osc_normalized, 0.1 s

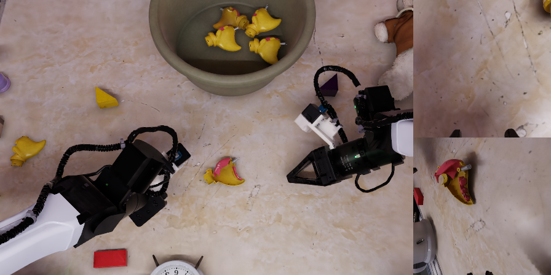R 251 -131 49, -13 81 -57, 33 -51 -79, 11. L 231 142 54, 43 -14 -89, -73 -64 -25, 34. Camera -7 -1 850, 39 4 -92, 2 -100 -4

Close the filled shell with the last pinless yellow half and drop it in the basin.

[0.000, 0.000, 0.000, 0.000, 0.000, 0.000, 0.78, 0.027, 0.121, 0.022, 0.012, 0.045, 0.082, 0.26]
